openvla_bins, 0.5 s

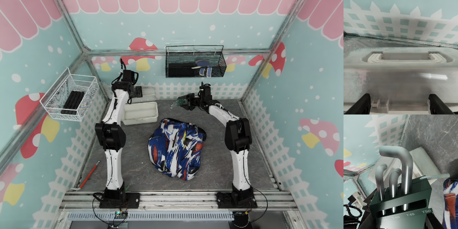R 62 -89 957, -84 -8 53, 14 92 35, 51. L -248 -135 935, -10 -2 99, 99 -10 10, 73. Camera 881, 1 -62 -78

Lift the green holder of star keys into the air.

100 118 106 189 96 118 24 127 114 139 148 127 131 215
